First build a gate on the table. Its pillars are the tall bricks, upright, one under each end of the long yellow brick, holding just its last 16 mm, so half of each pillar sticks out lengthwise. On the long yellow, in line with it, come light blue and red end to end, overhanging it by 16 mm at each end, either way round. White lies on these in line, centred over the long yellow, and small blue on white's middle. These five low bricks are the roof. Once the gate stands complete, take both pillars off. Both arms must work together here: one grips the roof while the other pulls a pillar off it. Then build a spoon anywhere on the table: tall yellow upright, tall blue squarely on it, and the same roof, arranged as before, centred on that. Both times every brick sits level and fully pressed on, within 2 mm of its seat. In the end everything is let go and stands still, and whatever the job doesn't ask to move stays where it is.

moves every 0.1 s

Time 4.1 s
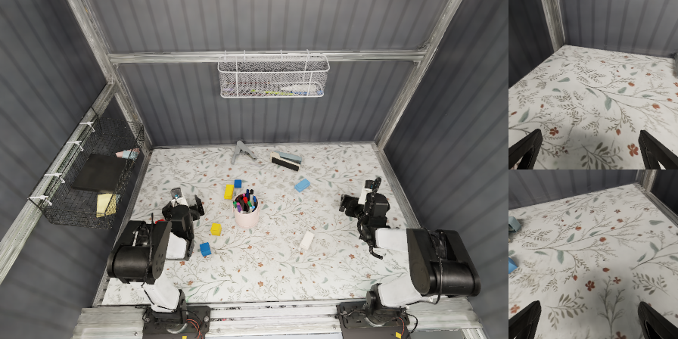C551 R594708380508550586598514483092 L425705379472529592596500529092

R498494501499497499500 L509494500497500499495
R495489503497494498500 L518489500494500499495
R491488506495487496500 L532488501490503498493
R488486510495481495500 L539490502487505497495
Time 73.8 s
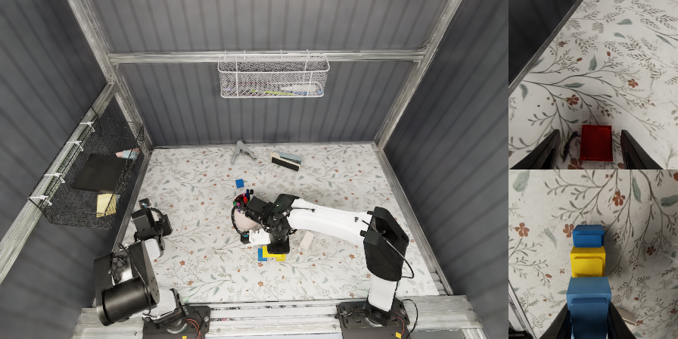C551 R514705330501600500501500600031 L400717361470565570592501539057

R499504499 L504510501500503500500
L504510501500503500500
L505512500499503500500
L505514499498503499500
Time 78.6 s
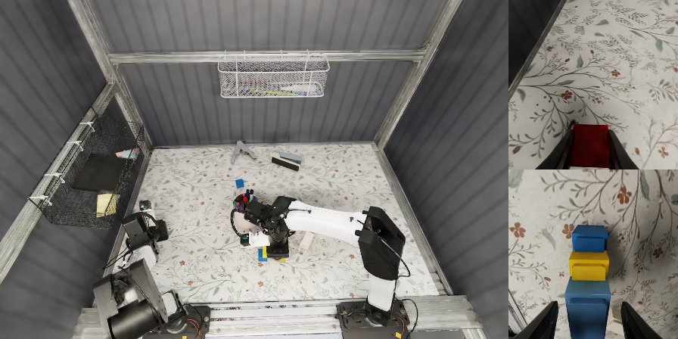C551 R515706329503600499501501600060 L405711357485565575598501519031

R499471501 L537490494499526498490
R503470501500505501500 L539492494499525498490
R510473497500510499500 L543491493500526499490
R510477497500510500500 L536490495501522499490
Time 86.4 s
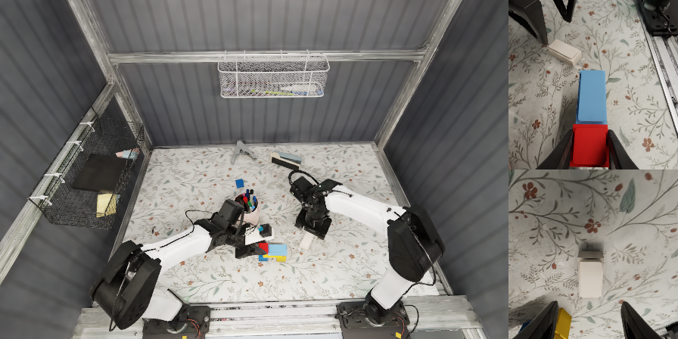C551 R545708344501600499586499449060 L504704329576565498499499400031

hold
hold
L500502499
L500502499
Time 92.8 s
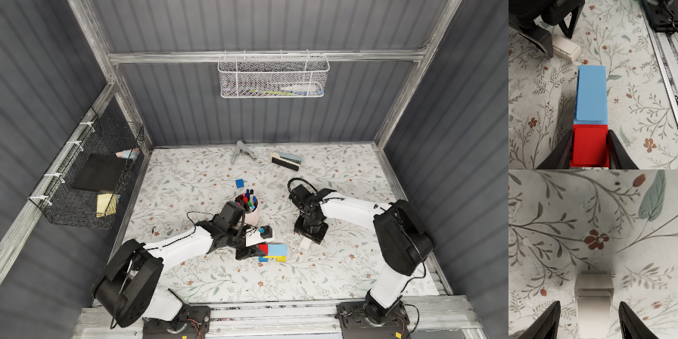C551 R544719345500600501585500448056 L504706329575566499500499400031

R501508495
R501507495
R500504497
R499502499
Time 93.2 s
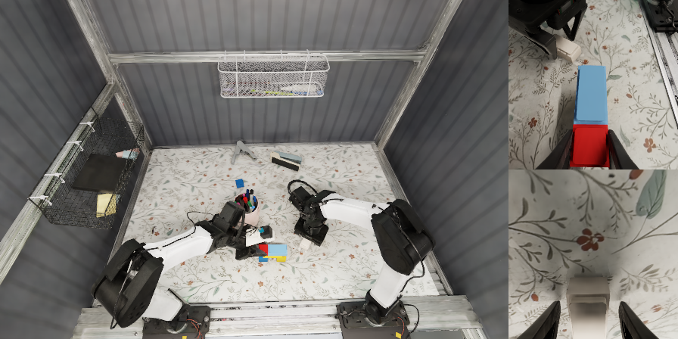C551 R545721344501600499585499447056 L504706329575566499500499400031

hold
hold
hold
hold
R501500499500500500462 L500501500500500500530
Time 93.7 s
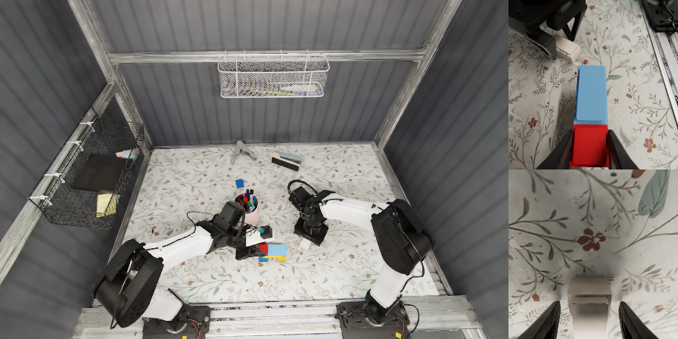C551 R545721344501600499585499447046 L504707329574567499500498400035

R501500499500500500462 L500501500500500500530
R501500500500500500481 L501499500500500499520
R500500500500500500488 L505493503502501496500
R500500500500500500488 L506491503503501496500
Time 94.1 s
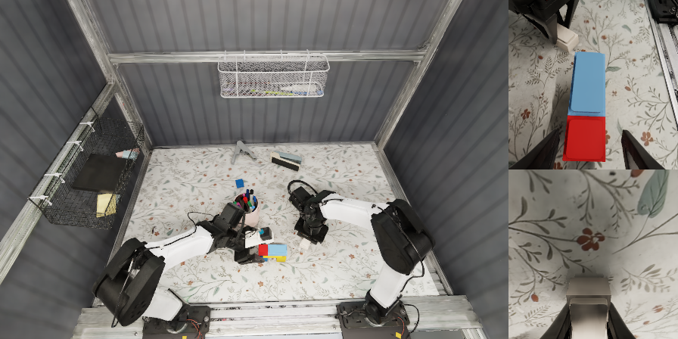C551 R545721344501600499585499447031 L502709328572570498501495400059

R500499500500500500488 L506491503503501496500
R500495500500495500490 L505492503503501496500
R500490500500491500490 L505492502502501496500
R500482500500483500490 L501479501501501497500
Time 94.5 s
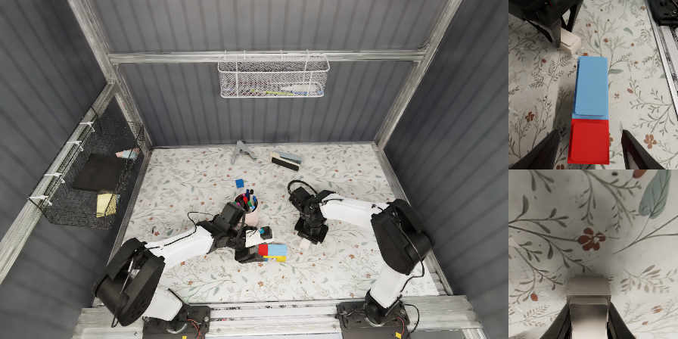C551 R545721344501600499586498450031 L503708329573569499501497400059

R500474500500477501490 L497466500
R497469501501475501490 L483463503501500499500
R495467502502475502490 L471467505500499501500
R496469501502478502490 L463481503498499503500
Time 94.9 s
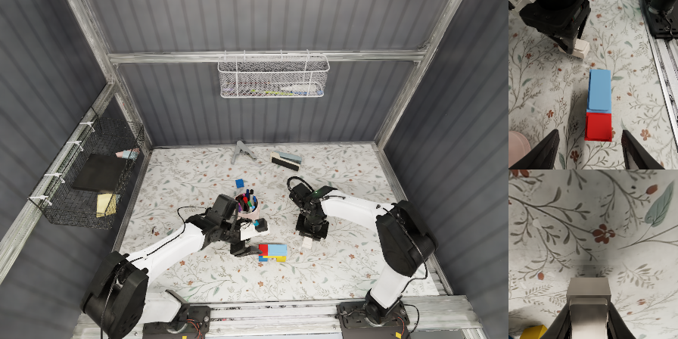C551 R545717344501600498594498466031 L500698331575566502503501400059

R495472499501478502490 L459493501497500505500
R494472498501479501490 L458498501497501506500
R492472498502478502490 L455499504498501505500
R493476499502483502490 L470497501499503504500
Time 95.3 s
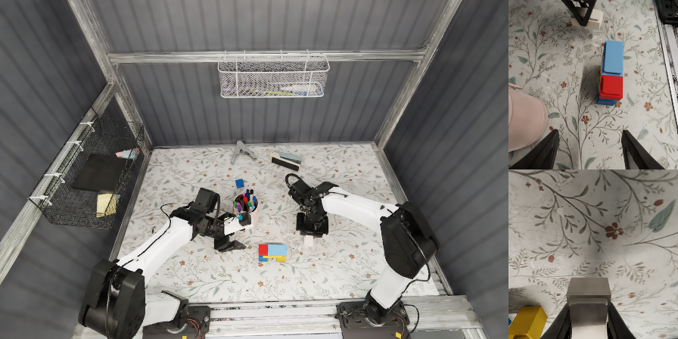C551 R544711344502600497599498485031 L485697336571570506509499400059

R493476498502483502490 L472498504498503503500
R491475498502482502490 L472499508498503504500
R489473498502480502490 L464500516497500505500
R491476498503484502490 L474500510497501503500
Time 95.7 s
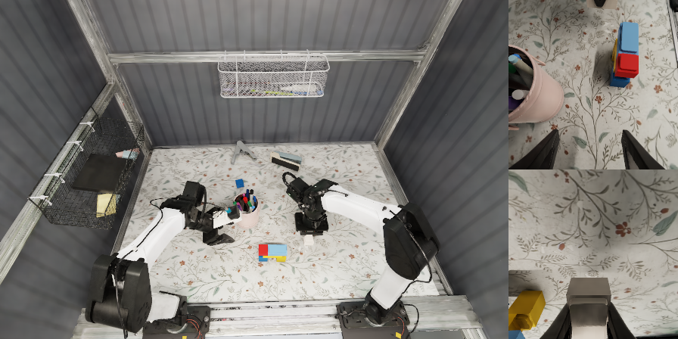C551 R543708343502600497600498500031 L476696341568573508511500401059

R492476498502484502490 L478500512497502504500
R492476497502483502490 L479501517497502505500
R489472498502481502490 L475501527497500506500
R491477498503484502490 L479502519497500505500
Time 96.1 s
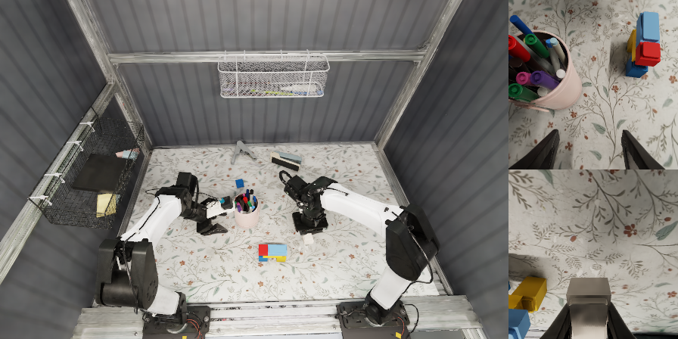C551 R541704343502600497599499513031 L470695350566575509512501401059

R492477497502484502490 L482504520497500506500
R493477496502483502490 L484504522496500507500
R491473497502481502490 L481504533496498508500
R491476498503484502490 L483505523496498507500
